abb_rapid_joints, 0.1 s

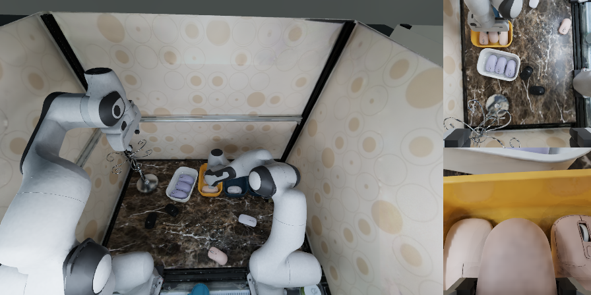R joints -4 42 29 -111 -23 148 -3, 552 -27 61, -3 13 -99, 100 -6 -4, 57. L joints 9 -21 -9 -103 -3 83 137, 421 280 598, 0 0 -100, -100 4 0, 78. Camera -91 -49 1128, 66 -4 -75, -3 -100 3
T_ROB_R: MoveAbsJ [-4.3,42.2,29.4,-111.2,-23.0,148.0,-2.9], vmax, fine, tool0;
T_ROB_R: g_MoveTo 57.4;
T_ROB_L: MoveAbsJ [8.7,-21.3,-9.2,-103.5,-3.4,82.5,137.3], vmax, fine, tool0;
T_ROB_L: g_MoveTo 78.0;

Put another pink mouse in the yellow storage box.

T_ROB_R: MoveAbsJ [-2.2,43.1,27.3,-110.1,-25.4,149.5,-2.0], vmax, fine, tool0;
T_ROB_R: g_MoveTo 54.6;
